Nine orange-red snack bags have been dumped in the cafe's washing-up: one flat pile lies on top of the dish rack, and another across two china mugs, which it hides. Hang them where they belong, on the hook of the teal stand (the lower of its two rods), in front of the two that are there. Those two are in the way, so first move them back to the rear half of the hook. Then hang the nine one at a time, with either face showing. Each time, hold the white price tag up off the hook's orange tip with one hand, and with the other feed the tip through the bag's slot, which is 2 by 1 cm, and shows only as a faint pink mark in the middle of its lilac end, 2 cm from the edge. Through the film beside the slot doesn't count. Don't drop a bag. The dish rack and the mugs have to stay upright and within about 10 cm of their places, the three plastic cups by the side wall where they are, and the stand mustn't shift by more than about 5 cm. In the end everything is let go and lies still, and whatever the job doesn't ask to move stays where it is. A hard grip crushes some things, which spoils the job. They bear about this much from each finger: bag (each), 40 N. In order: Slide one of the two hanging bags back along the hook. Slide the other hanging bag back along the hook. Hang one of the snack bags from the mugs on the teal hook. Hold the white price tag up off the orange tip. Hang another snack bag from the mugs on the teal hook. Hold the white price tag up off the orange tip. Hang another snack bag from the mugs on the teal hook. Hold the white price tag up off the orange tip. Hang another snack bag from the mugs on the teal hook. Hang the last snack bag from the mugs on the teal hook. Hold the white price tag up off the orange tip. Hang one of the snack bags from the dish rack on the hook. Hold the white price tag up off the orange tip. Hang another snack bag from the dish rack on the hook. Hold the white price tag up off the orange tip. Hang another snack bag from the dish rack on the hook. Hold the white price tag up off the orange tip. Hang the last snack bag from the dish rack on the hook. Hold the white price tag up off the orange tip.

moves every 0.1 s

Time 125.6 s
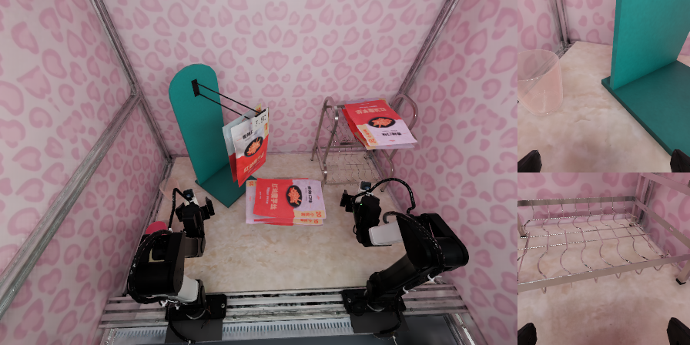C550 R606694384526528592596492475094 L431692377475531592596497527094

L509477497502507500500
L517455494505514499500
L525434493507520499500
L528428494507523500500
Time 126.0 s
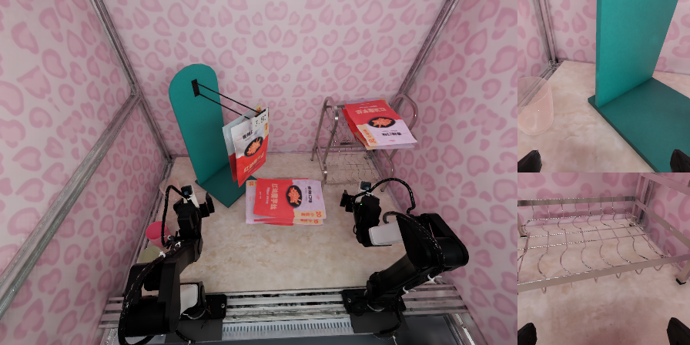C550 R606694384526528592596492475094 L436676375486522596599494516094

L530436494503525501500
L532443492501526501500
L533445490500527501500
L534442490501527500500
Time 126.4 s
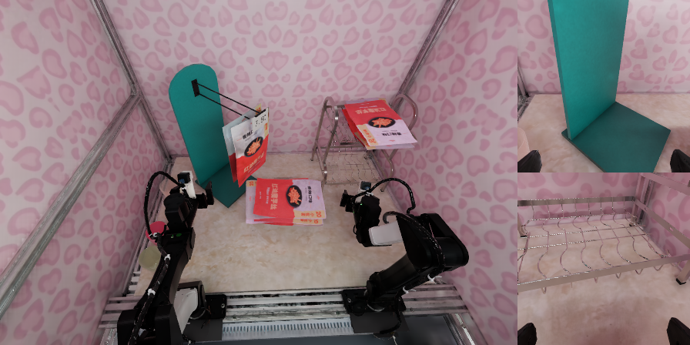C550 R606694384526528592596492475094 L442657374505516599600494496094

L534437489503527500500
L535435488504527500500
L535433486505527501500
L534431485505527501500
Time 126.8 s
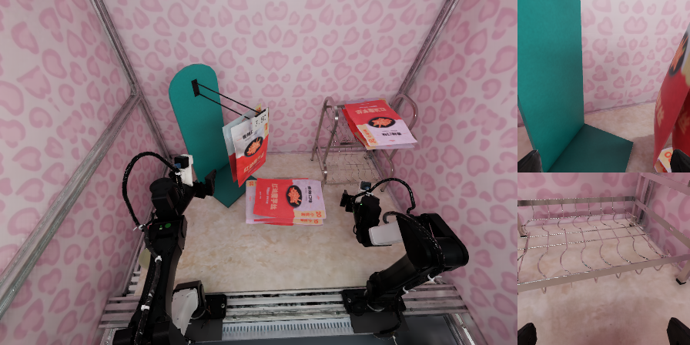C550 R606694384526528592596492475094 L452633371532508594595495468094

L533431485506527500500
L532434485505527500500
L528448486503523500500
L523458487502520500500
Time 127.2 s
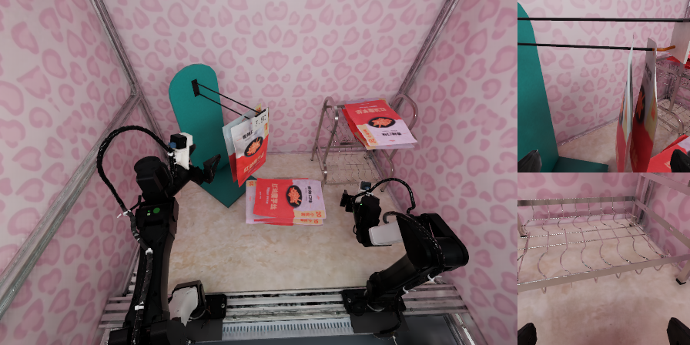C550 R606694384526528592596492475094 L461612369553501585585498447094

L515477490500513500500
L508490493499508500500
L504497495499504500500
L502497496
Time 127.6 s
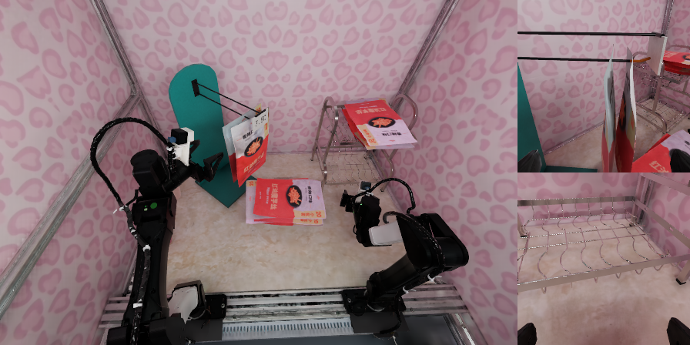C550 R606694384526528592596492475094 L463608367560501580580498440094

L500496497
L500496498
L500495498
L500495499
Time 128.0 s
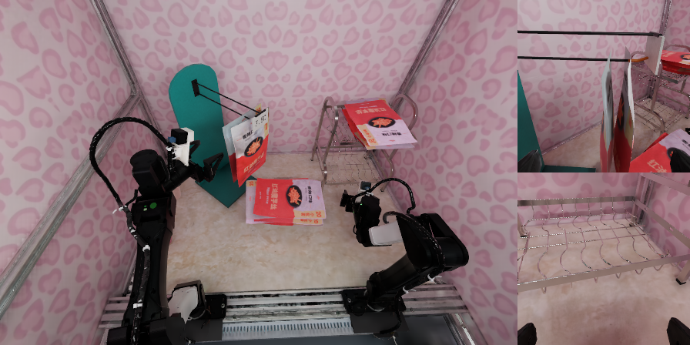C550 R606694384526528592596492475094 L464608367561501579579498439094

L500496499
hold
hold
hold
L508497512
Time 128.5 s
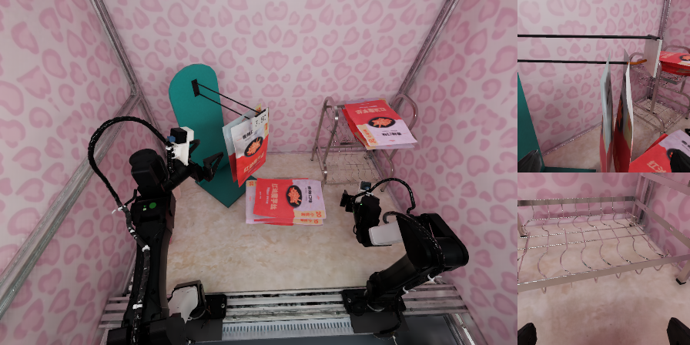C550 R606694384526528592596492475094 L464607367561501579579498439094

L516495525
L523494534
L525495536
L522494535502496500500
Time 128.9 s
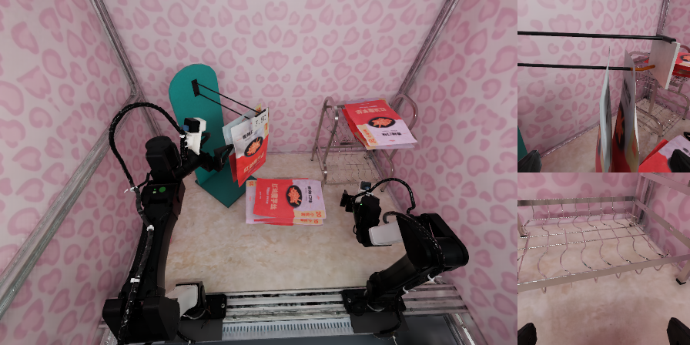C550 R606694384526528592596492475094 L471608377563504577577496437094

L521491533504496500500
L521490533504496500500
L521491532505496500500
L521491532505496499500
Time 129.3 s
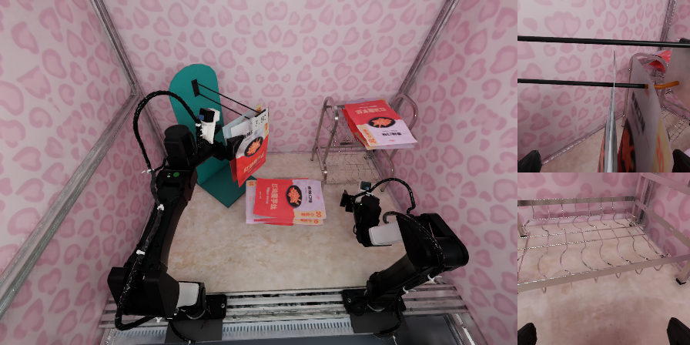C550 R606694384526528592596492475094 L479608387563505578578496438094

L514491522505497499500
L507490512505497499500
L501488503505497499494
L501486499505498499494
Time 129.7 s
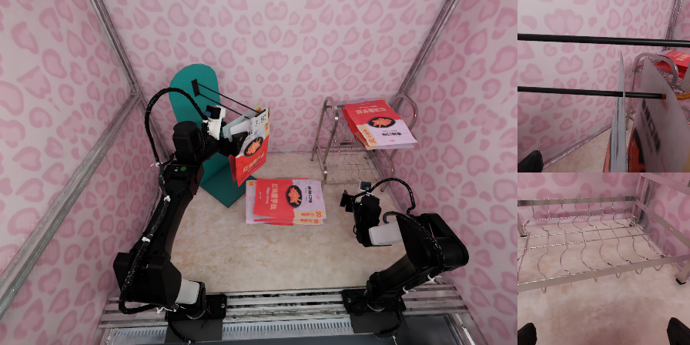C550 R606694384526528592596492475094 L481609392561506579579496439091

L501487499505498499488
L502487499505499499488
L502489499504499499488
L501491499503499499488
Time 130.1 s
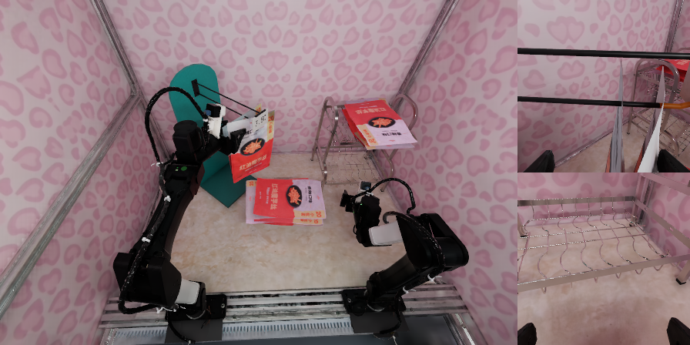C550 R606694384526528592596492475094 L482607392561503580580497440073

L500495498502500500488
L499497499501500500488
L499498499501500500488
L499499499500500500488
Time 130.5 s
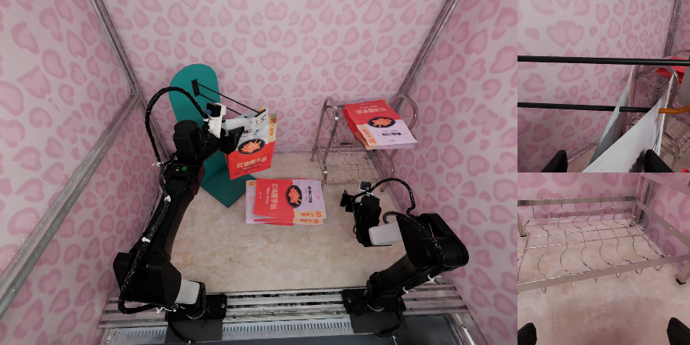C550 R606694384526528592596492475094 L482606392561502580580498440055

L499500499500500500488
L499500499500500500488
L500501499500500500488
L500501500500500500488
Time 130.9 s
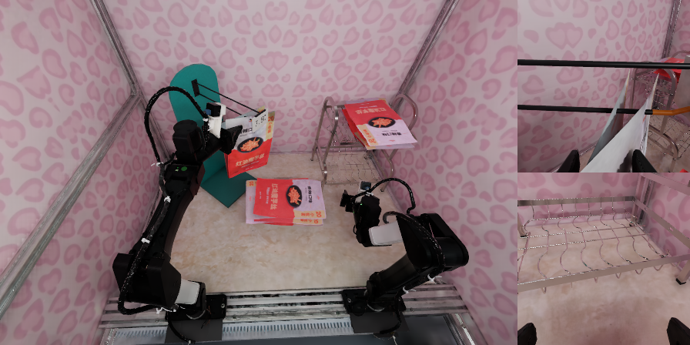C550 R606694384526528592596492475094 L482606391561501579579498439038

L500502501499500500488
L499503501499499501488
L499503501499499501488
L499504502499499501488
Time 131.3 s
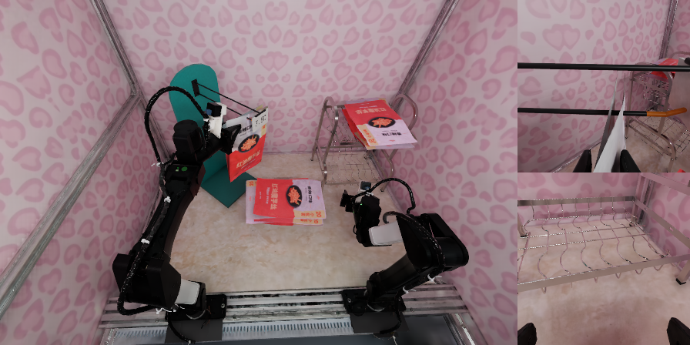C550 R606694384526528592596492475094 L483605390562501578578498438021

L498504503499499500488
L496504504499498500490
L494504506499496500493
L494504507499496500500
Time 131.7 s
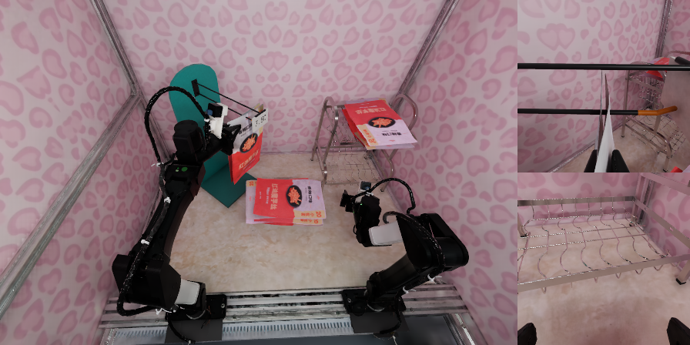C550 R606694384526528592596492475094 L484605389564501577577498436010

L494503506499496500500
L494503506499496500500
L495503505499497500500
L496503504
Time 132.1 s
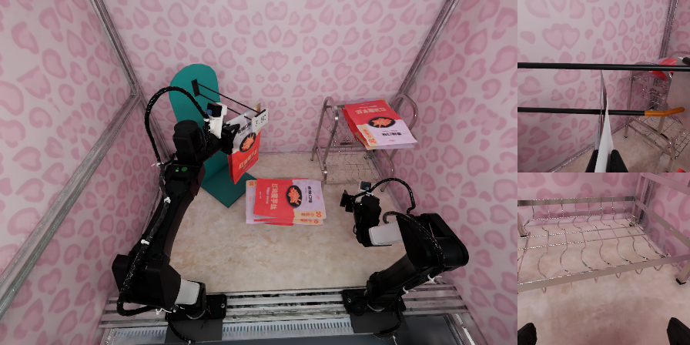C550 R606694384526528592596492475094 L483605390562501579579498438009

R497490490 L494501506
R494479479 L492499508
R492468471 L490497510
R493472477 L491497509
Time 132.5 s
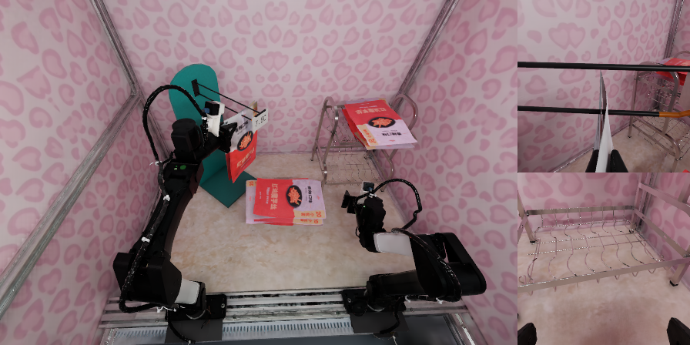C550 R604685378525524594597493476094 L480605392560502580580498440009

R494481476497501501500 L489496511
R494491472493501502500 L486494513500501500500
R493490471493500503500 L485494514
R492489475493499507500 L480494519501500500500
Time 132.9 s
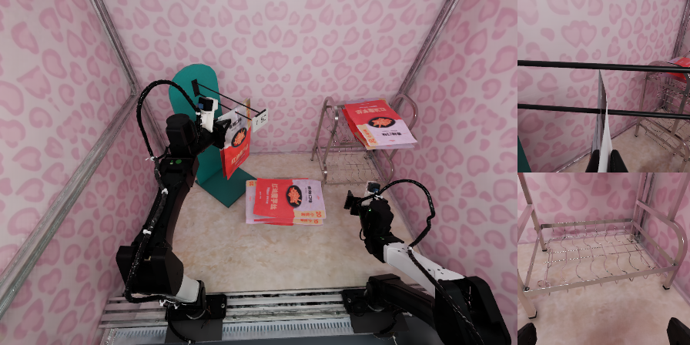C550 R601677370523523595597494478094 L475605397558503581581497442009

R490496480490497511500 L476494522502499500500
R491500488490497511500 L481494518
R487497494492495515494 L478494519502500500500
R484498497492492518494 L477494521502500500500
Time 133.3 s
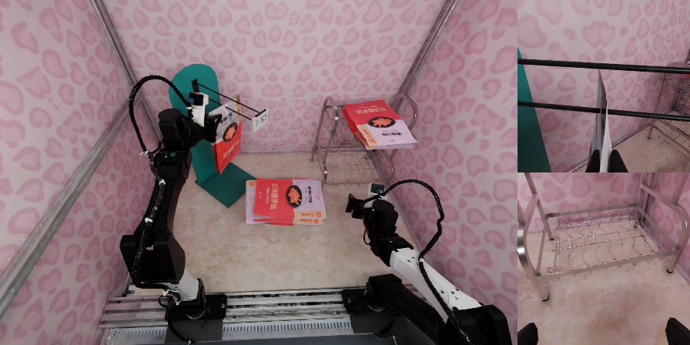C550 R599677366518534592598501480090 L466605405554503584584497446009

R486496499494493517488 L481494517
R485492500496492519488 L478494519502501500500
R483490500496491521488 L477494520502501500500
R485489500497492519488 L481494516
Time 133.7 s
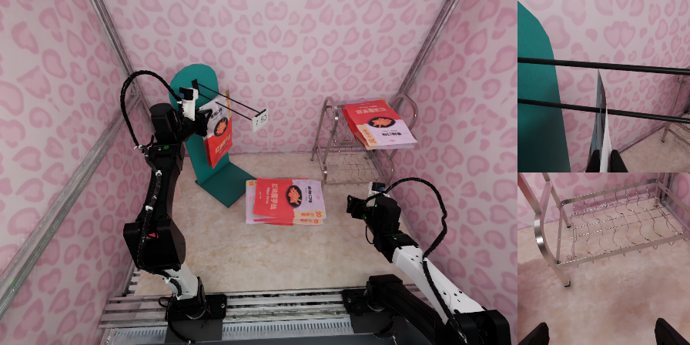C550 R596678365506542590598516486073 L457605413551503586586497449009

R482487501497490521488 L480494517502501500500
R479487500496489523488 L480495517502501500500
R477486501495488526488 L481495517501501500500
R475486501494486527488 L483495515501501500500
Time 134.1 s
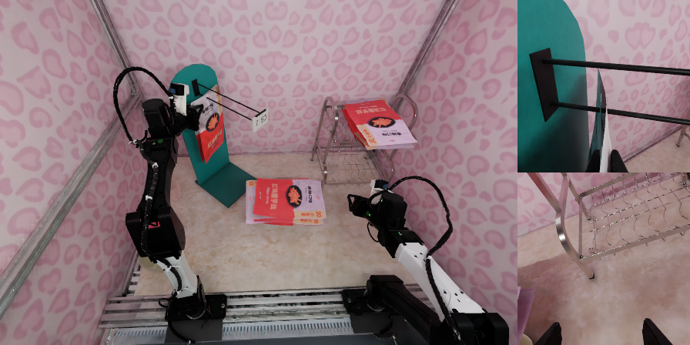C550 R592676366490547588594534493055 L449605420548502588588497452009

R474487500493486528488 L489496510501501500500
R473487498493485528488 L492496507501500500500
R472486498493485528488 L495496504
R473485498494485528493 L496496503
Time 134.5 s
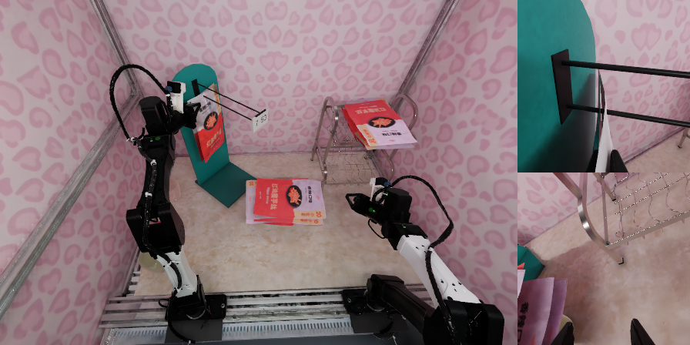C550 R587676365469549582583556498038 L447605422548503588588495453009

R473484498494485528500 L497496502502501501519
R473483497494485528500 L498497502502501501519
R475481497495486527500 L493498487502502501512
R477480498496486525500 L495499471502506501500
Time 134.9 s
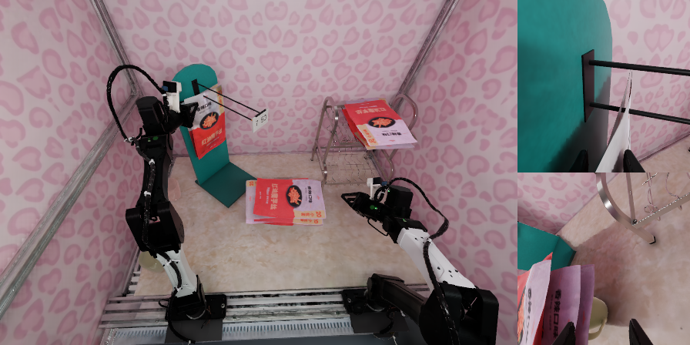C550 R581676365449546573566575500037 L442606423543502590590496457028

R480480499497488521500 L495501462501507501500
R481478500499488520500 L493498452501508501500
R482478500499489520500 L497492448503510501500
R484478500499490519500 L505492449503512502500
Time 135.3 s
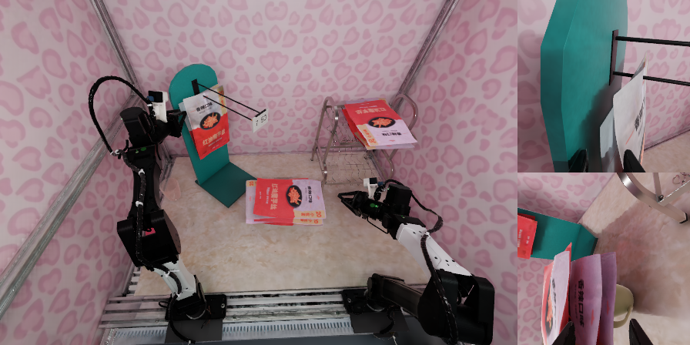C550 R576674364435539565551586500037 L432608413540503592592495460028

R486480500499490518500 L508493452503513501500
R487481500500491516500 L511496456502513501500
R489482500500492515500 L512499461501513501500
R490484499500492513500 L513500466501512501500
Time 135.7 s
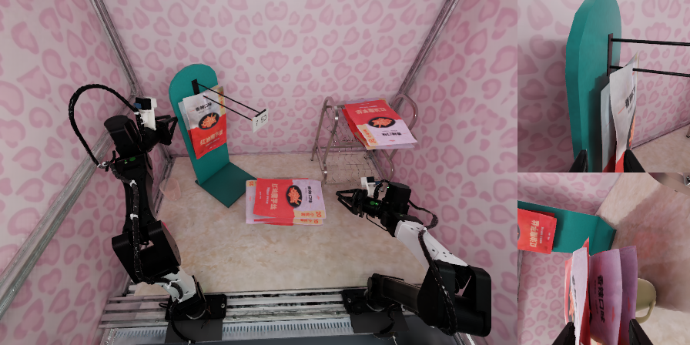C550 R573672365427531561539592500037 L427607404541501591591497459028

R491487498500493511500 L515500470501512501500
R493491497500494508500 L517501474500512500500
R491491497498493511500 L519500480500511500500
R490493496497492513500 L521500484500511500500
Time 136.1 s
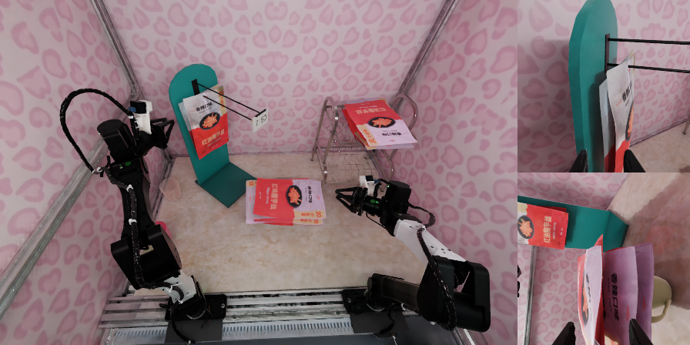C550 R571669365422525557531595501037 L426606400543501590590497457028

R488494496495491515500 L521500485499510500500
R489494496497492513500 L521501486499510500500
R489491496498492513500 L520501486499509500500
R489490496498491514500 L518501488499508500500
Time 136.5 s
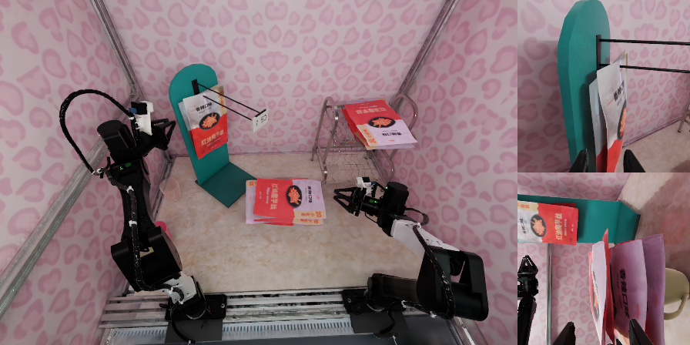C550 R570670365417517553519598497037 L428606398546500589589498454028

R490490496498492512500 L514501492499507500500
R491491496499493508500 L509503496498505499500
R493491495501494505500 L504505500498502499500
R494493495501495503500 L501505501
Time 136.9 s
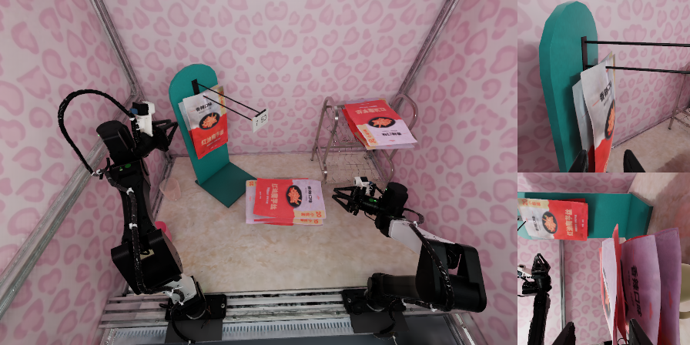C550 R569668365414512550512599497037 L430606396550500587587498450028

R495497496500496502500 L500503502
R495499496499496502500 L500501502
R496500497499497501500
R497501498
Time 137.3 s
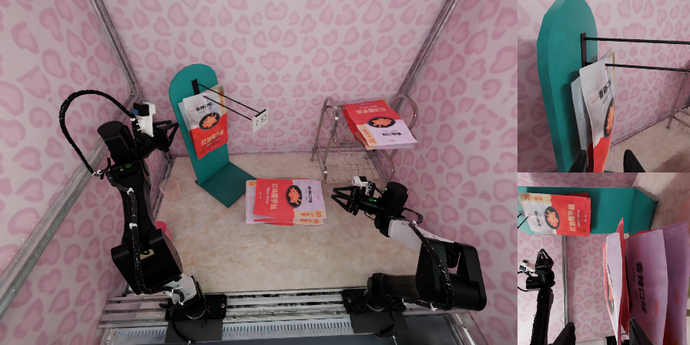C550 R567667364413510548510599497037 L431606396550501587586497450028

R499500499
hold
hold
hold
R498504504500505499500
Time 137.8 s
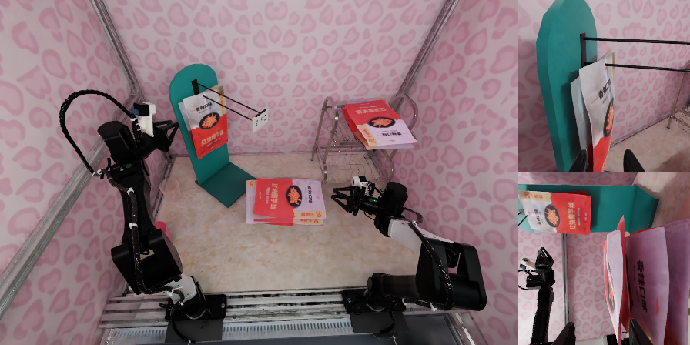C550 R567667364412510547510599497037 L431606396550501586586497450028

R495508509500509498500
R493510513500513497500
R496507516501515497500
R501503517502515497500
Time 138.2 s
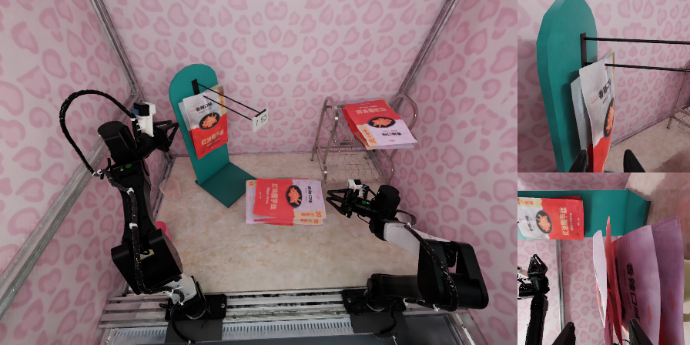C550 R563671365415513551512599493037 L431606396550501587587497450028

R502499515503511498500
R500496512503507498500
R499495509503504499500
R497496508503502499500
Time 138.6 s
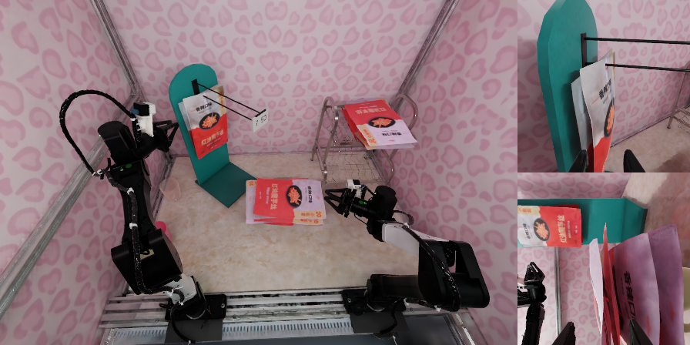C550 R562672366417515554513599493037 L431606396550501587587497450028

R496495508503501499500
R496494508503501499500
R499492508504502499500
R502490509504503499500
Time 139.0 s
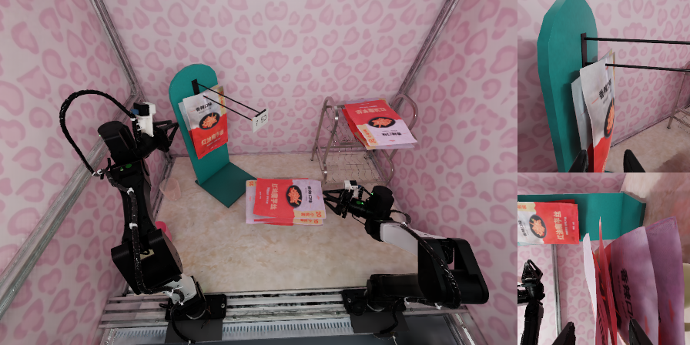C550 R560673366416515552513599492037 L431606396550501587587497450028

R503490510504503499500
R503490509504503499500
R503490509504503499500
R503493507504503499500
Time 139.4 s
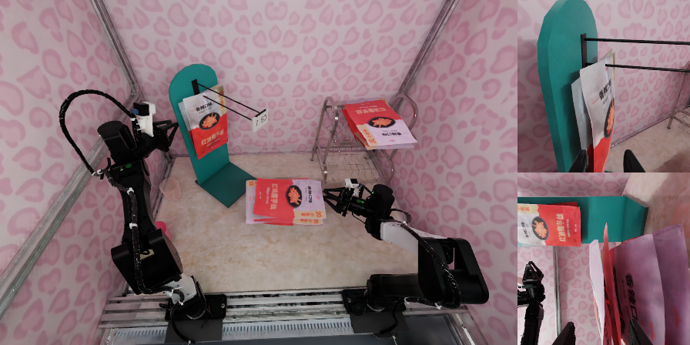C550 R560672367417515554513599493037 L431606396550501587587497450028

R502495505503502500500
R501497503
R501498501
hold
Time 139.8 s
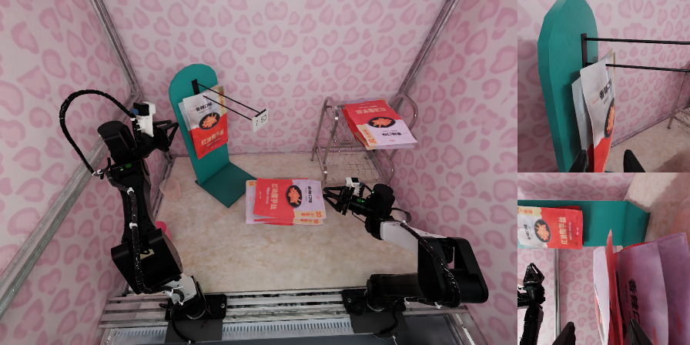C550 R561671368418514555513599495037 L431606396550501587587497450028

hold
hold
hold
hold
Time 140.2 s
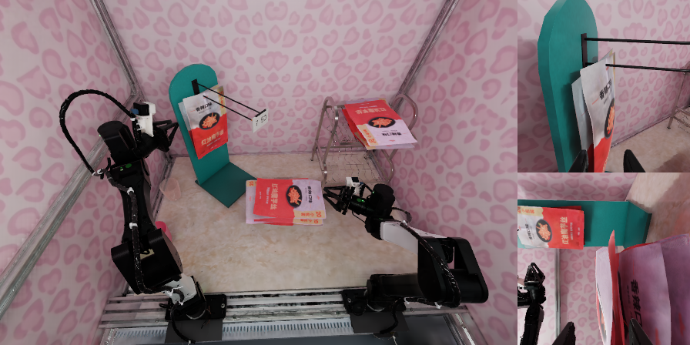C550 R560671368418513555513599496037 L431606396550501587587497450028

hold
R497501498499499500500
R494501497499498500500
R491501495499497500500
R488501494499496500500
R486501499499495500500
R486501503499495500500
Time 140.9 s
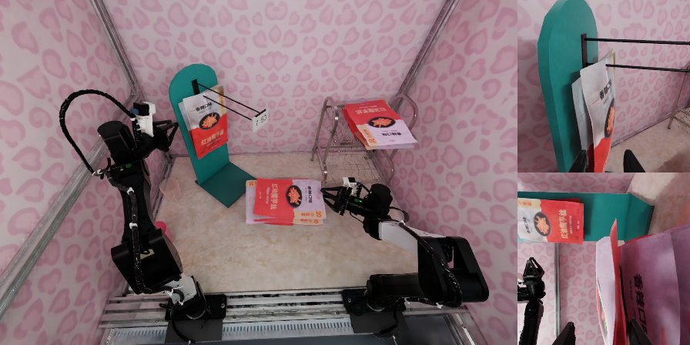C550 R557671367416513552513599496037 L431606396550501587587497450028

R489500505499496500500
R490498505500497500500
R491496504500497500500
R490497505500497500500
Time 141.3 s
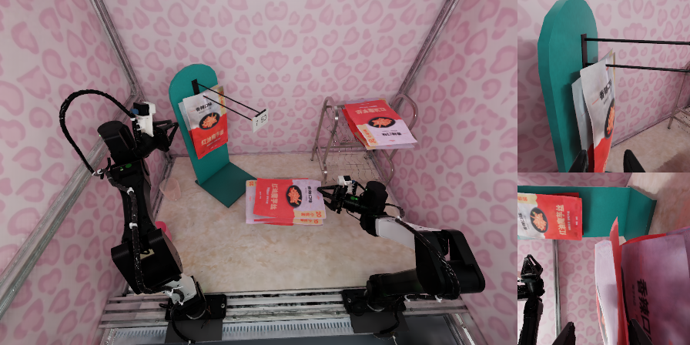C550 R554671369414514549513599496037 L431606396550501587587497450028

R491498505
R494499503
R496499502
R499499502502499503500
